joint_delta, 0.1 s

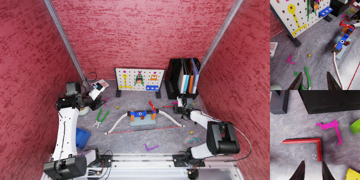R joints 0 87 42 -8 -6 4, 365 -294 55, 59 9 -80, 0 -99 -12, 29. L joints 12 70 79 -66 40 45, 290 255 295, 55 -54 -64, -71 -70 -1, 44. Camera -111 64 879, 63 -2 -77, -1 -100 2

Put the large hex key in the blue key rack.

R509487488488536471501 L500500500500500500499
